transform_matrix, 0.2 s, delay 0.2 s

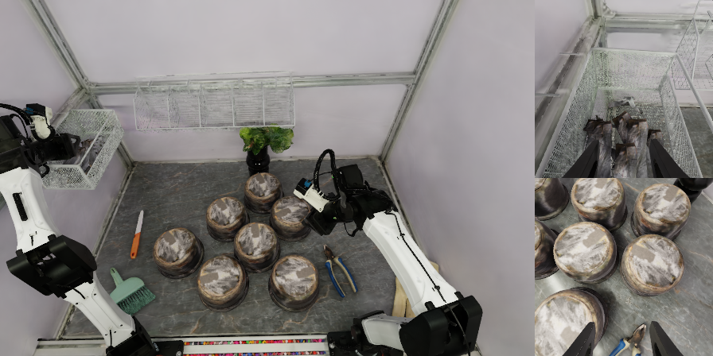R 288 -174 224, 39 48 -78, 77 -63 0, 50. L 497 520 377, 90 -1 -44, -1 -100 2, 46. Camera -135 -46 893, 66 -1 -76, -5 -100 -2
right matrix: 0.496 0.774 0.394 0.288 0.608 -0.633 0.478 -0.174 0.620 0.003 -0.785 0.224; gripper: 0.050
left matrix: 0.440 -0.007 0.898 0.497 0.011 -1.000 -0.013 0.520 0.898 0.015 -0.440 0.377; gripper: 0.046

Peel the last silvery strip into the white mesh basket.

right matrix: 0.496 0.774 0.393 0.288 0.608 -0.633 0.478 -0.174 0.619 0.002 -0.785 0.224
left matrix: 0.386 -0.009 0.922 0.495 0.012 -1.000 -0.014 0.518 0.922 0.017 -0.386 0.396
